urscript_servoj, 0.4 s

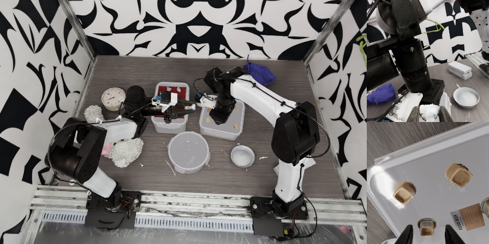R joints 34 115 98 -73 1 -27, 319 -90 99, 0 0 -100, 87 -49 1, 32. L joints -20 93 39 61 67 10, 285 29 232, 3 -100 4, -97 -3 -25, 20. Camera -99 29 843, 47 3 -88, 5 -100 -1
servoj([0.5912, 2.0141, 1.7167, -1.2722, 0.0151, -0.4697]) # right
rq_move(166) # right
servoj([-0.3484, 1.6246, 0.6885, 1.0621, 1.1725, 0.1702]) # left
rq_move(199) # left

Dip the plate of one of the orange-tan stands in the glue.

servoj([0.5916, 2.0125, 1.7060, -1.2675, 0.0098, -0.4693]) # right
rq_move(255) # left
